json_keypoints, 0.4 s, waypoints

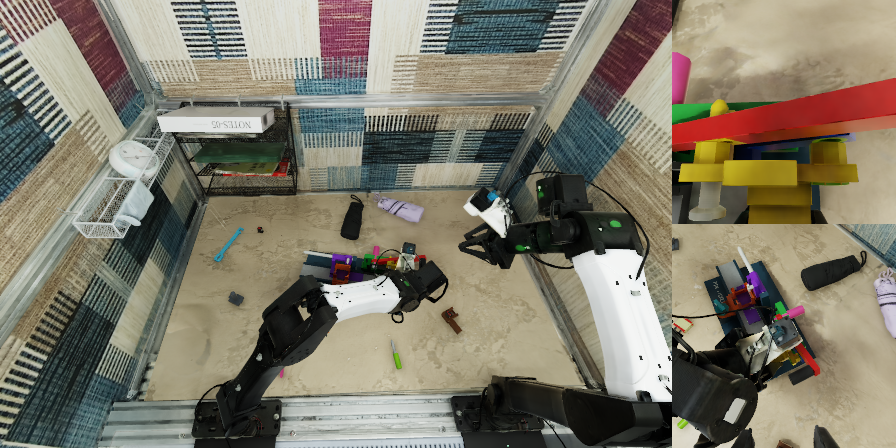R 272 -213 327, 44 59 -68, 79 -61 -2, 32. L 324 -110 76, 67 -9 -73, -21 -98 -7, 27. Camera -109 69 863, 63 0 -78, -2 -100 -1
{"right": {"points": [218.9, -283.9, 408.3, 251.0, -197.5, 327.1, 292.0, -229.4, 326.0]}, "left": {"points": [242.9, -98.5, 163.4, 319.1, -132.4, 73.9, 328.8, -86.7, 77.1]}}

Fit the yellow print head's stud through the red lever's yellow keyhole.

{"right": {"points": [218.9, -283.9, 408.2, 250.7, -197.3, 327.1, 292.0, -229.4, 326.0]}, "left": {"points": [241.5, -99.7, 162.7, 317.9, -131.4, 73.1, 327.0, -89.2, 76.4]}}
